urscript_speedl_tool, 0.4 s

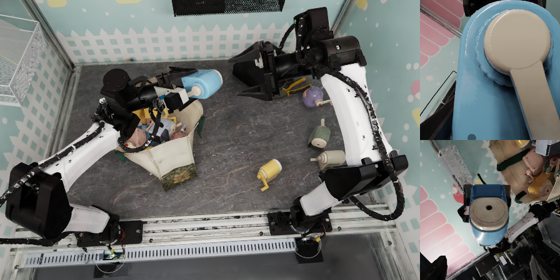R 70 467 432, -95 32 1, 28 85 -45, 79. L -34 510 451, 96 -12 24, 22 85 -48, 58. Camera 873, 0 87 49, 100 0 0

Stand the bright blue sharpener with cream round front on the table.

speedl(in_tool([0.001, 0.000, -0.002, 0.00, 0.00, 0.01]), a=5) # right
rq_move(41) # right
speedl(in_tool([-0.006, 0.000, 0.001, 0.00, -0.03, -0.01]), a=5) # left
rq_move(209) # left
